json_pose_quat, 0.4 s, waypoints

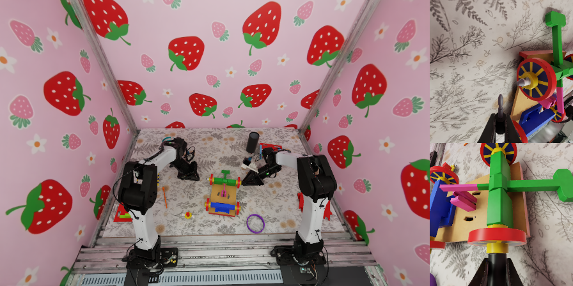R 318 -112 51, -18 80 -58, 88 -13 -45, 19. L 330 137 77, -9 -54 -84, 0 -84 54, 10. Camera -132 66 863, 67 -2 -74, -2 -100 1
{"right": {"position": [0.318, -0.112, 0.051], "rotation": [0.427, -0.730, -0.505, -0.173], "gripper": 0.019}, "left": {"position": [0.330, 0.137, 0.077], "rotation": [0.282, 0.958, -0.013, -0.043], "gripper": 0.010}}

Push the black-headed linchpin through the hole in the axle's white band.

{"right": {"gripper": 0.000}, "left": {"position": [0.313, 0.112, 0.075], "rotation": [0.462, 0.884, -0.049, -0.046], "gripper": 0.000}}
